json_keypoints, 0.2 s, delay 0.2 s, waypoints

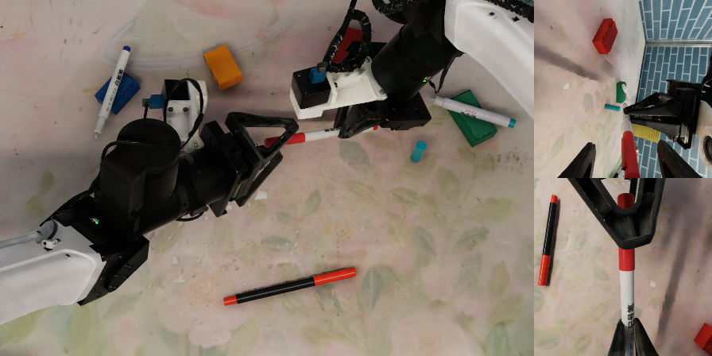R 329 -69 91, -23 48 -85, 94 33 -7, 9. L 303 8 109, 52 -79 -34, 19 -29 94, 55. Camera 4 -1 855, 33 3 -94, 0 -100 -3
{"right": {"points": [357.6, -125.9, 192.9, 315.8, -73.7, 92.2, 343.1, -64.1, 90.0]}, "left": {"points": [241.3, 102.4, 150.0, 310.1, -2.7, 144.4, 296.2, 18.8, 73.8]}}

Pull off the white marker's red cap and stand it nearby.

{"right": {"points": [357.4, -125.7, 192.1, 319.8, -72.2, 91.0, 338.6, -65.7, 89.4]}, "left": {"points": [239.9, 100.8, 149.8, 309.1, -3.3, 143.2, 296.0, 16.8, 75.8]}}
